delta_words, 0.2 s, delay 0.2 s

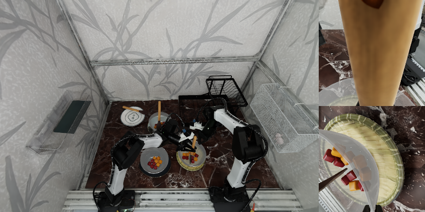R 221 807 405, -37 88 -30, 66 47 59, 6. L 165 762 342, 87 17 -46, -42 -21 -88, 17. Camera 904, -3 75 66, 100 4 0

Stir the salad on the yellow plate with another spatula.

R right 0 tipaway 0 close 4 L left 1 up 5 away 5 tipaway 9 cw 1 tipright 5 close 17
